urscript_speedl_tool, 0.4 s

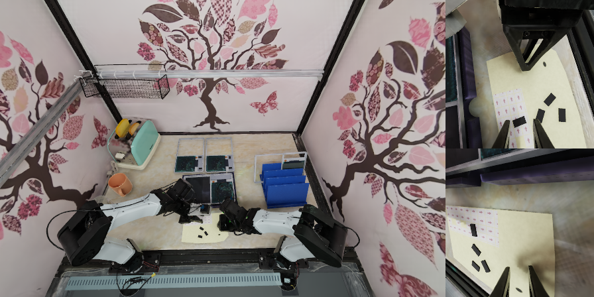R -18 871 266, -52 84 15, 86 51 9, 19. L -108 833 287, 60 79 -9, -16 1 -99, 23. Camera 892, -1 77 64, 100 1 0

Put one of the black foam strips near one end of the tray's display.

speedl(in_tool([0.000, 0.000, 0.000, 0.00, 0.00, 0.00]), a=5) # right
rq_move(205) # right
speedl(in_tool([-0.019, 0.101, 0.005, -0.10, 0.01, 0.02]), a=5) # left
rq_move(191) # left
